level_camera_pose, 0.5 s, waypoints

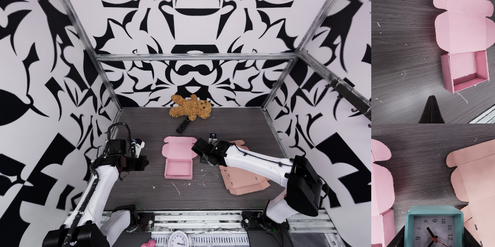R 137 693 326, 12 88 45, 99 -6 -14, 62. L -194 684 287, 43 82 37, 90 -40 -16, 0. Camera 802, 0 78 62, 100 0 0
R534673331512588545599494486062 L452671322543582537590460484000

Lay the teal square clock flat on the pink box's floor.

R506672322505587548600497495058 L452671322543582538590460484000
